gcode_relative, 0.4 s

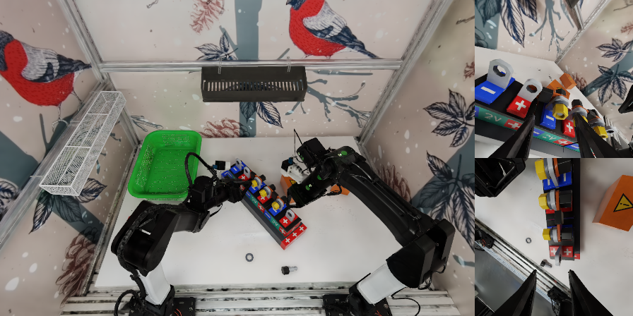R 267 -117 207, 5 33 -94, 52 -81 -26, 42. L 382 40 152, 58 -80 -16, -60 -55 59, 54. Camera -111 72 887, 64 -1 -77, -2 -100 0

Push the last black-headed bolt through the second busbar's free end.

T1 G91 G1 X-47.2 Y2.4 Z0.0 A-5.5 B-3.3 C15.0 S41.7
T2 G91 G1 X4.0 Y1.0 Z-5.7 A-7.1 B14.4 C1.8 S54.2
